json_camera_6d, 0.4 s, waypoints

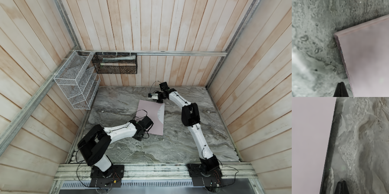R 76 24 1103, -53 26 81, 2 -95 31, 0. L -42 268 879, 1 36 93, 40 -86 33, 0. Camera 876, 1 -65 -76
{"right": {"position": [0.076, 0.024, 1.103], "rotation": [-0.849, -0.179, -0.498, 0.015, -0.949, 0.315], "gripper": 0.000}, "left": {"position": [-0.042, 0.268, 0.879], "rotation": [-0.916, -0.369, 0.157, 0.400, -0.857, 0.325], "gripper": 0.000}}

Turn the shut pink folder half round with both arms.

{"right": {"position": [0.072, 0.025, 1.105], "rotation": [-0.851, -0.171, -0.497, 0.014, -0.953, 0.304], "gripper": 0.000}, "left": {"position": [-0.043, 0.280, 0.881], "rotation": [-0.915, -0.361, 0.180, 0.403, -0.836, 0.372], "gripper": 0.000}}
